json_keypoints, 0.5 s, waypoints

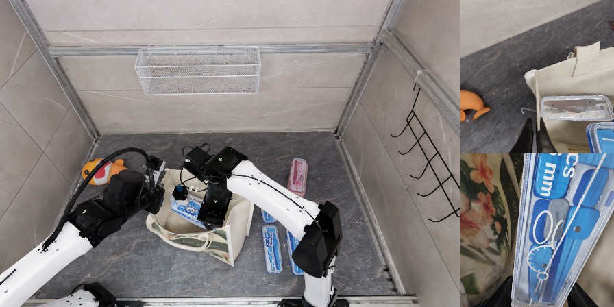R 209 -5 205, -5 20 -98, 97 -22 -10, 55. L 294 153 235, 76 -24 -61, -40 -91 -13, 3. Camera -130 -61 886, 65 0 -76, 0 -100 -1
{"right": {"points": [215.8, -29.0, 322.1, 172.7, 2.7, 208.2, 245.6, -13.6, 200.9]}, "left": {"points": [202.6, 182.1, 308.1, 289.0, 142.7, 233.8, 298.0, 163.2, 236.8]}}

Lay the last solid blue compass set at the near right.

{"right": {"points": [190.4, -76.2, 413.8, 191.0, -16.4, 304.3, 247.0, -54.7, 304.8]}, "left": {"points": [203.1, 182.6, 308.2, 290.1, 144.5, 234.2, 298.0, 162.6, 236.9]}}
